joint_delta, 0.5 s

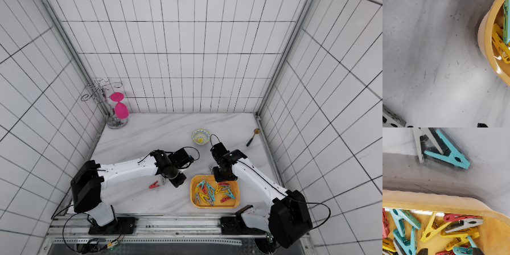R joints 27 72 50 -63 5 20, 196 -222 100, 13 -3 -99, 12 -99 4, 36. L joints -58 98 72 -52 0 -10, 190 0 100, 12 -20 -97, -75 -66 4, 46. Camera -134 -63 887, 64 0 -77, 0 -100 0

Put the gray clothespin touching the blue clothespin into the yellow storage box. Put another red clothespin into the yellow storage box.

R475690665485471351500 L580432435426509657501
